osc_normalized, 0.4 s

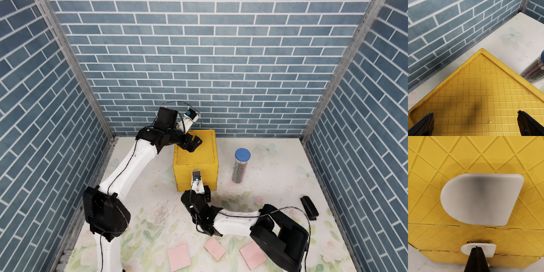R 373 42 123, 94 12 -33, 13 -99 0, 0. L 506 64 274, 58 -51 -63, -66 -75 -1, 93. Camera -65 0 888, 68 1 -73, 2 -100 0

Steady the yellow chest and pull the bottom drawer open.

[-0.122, -0.015, -0.222, 0.035, -0.007, -0.076, -0.18, 0.000, -0.005, -0.125, -0.009, 0.001, -0.002, -1.00]
